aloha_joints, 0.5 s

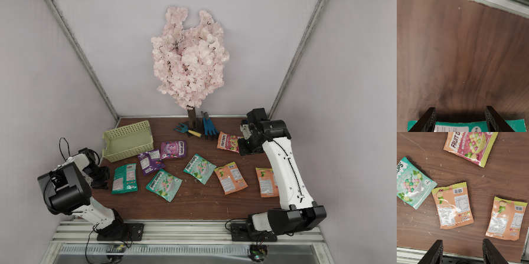R joints 8 80 97 -87 0 0, 274 -268 269, 32 4 -94, 14 -99 0, 47. L joints 32 95 56 -52 1 -71, 228 448 26, -1 -2 -100, 97 24 -1, 56. Camera -125 -71 871, 65 2 -76, 1 -100 -2
[0.563, 1.661, 0.984, -0.910, 0.016, -1.247, 0.60, 0.136, 1.395, 1.688, -1.521, 0.002, -0.008, 0.51]

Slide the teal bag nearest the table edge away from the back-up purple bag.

[0.555, 1.692, 0.947, -0.830, 0.004, -1.249, 0.61, 0.136, 1.395, 1.688, -1.521, 0.002, -0.008, 0.50]
